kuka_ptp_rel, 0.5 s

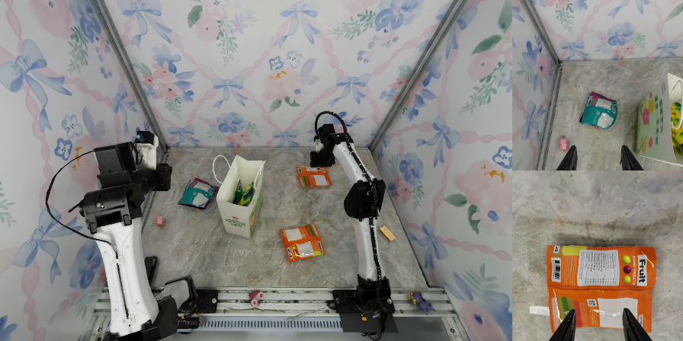R joints 9 145 144 -71 -1 4, 551 -217 93, 30 7 -95, 9 -99 -5, 43. L joints 16 66 100 -71 14 10, 275 342 399, 81 -2 -59, -2 -100 0, 40. Camera -116 78 887, 62 -1 -78, 0 -100 1

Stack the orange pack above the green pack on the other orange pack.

R: PTP_REL {A1 0.31, A2 4.90, A3 1.26, A4 0.56, A5 0.55, A6 0.10}
R: GRIP(43.6)
L: GRIP(39.8)
